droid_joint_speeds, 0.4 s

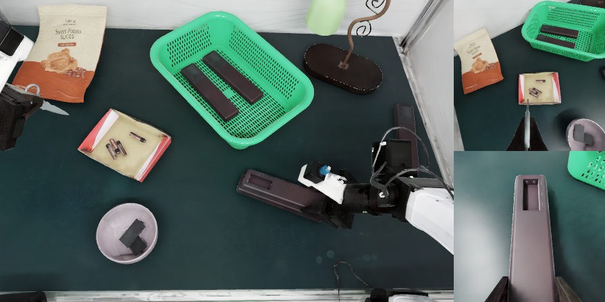R joints -3 77 31 -26 -39 -64, 238 -210 46, 25 62 -75, 93 -38 0, 47. L joints 3 65 78 -60 20 28, 295 267 304, 66 -29 -69, -49 -87 -10, 4. Camera -7 6 728, 47 -5 -88, -1 -100 5

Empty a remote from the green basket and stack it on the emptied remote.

[-0.01, 0.00, -0.02, 0.04, -0.01, 0.00, 1.00, 0.00, 0.00, 0.00, 0.00, 0.00, 0.00, 1.00]
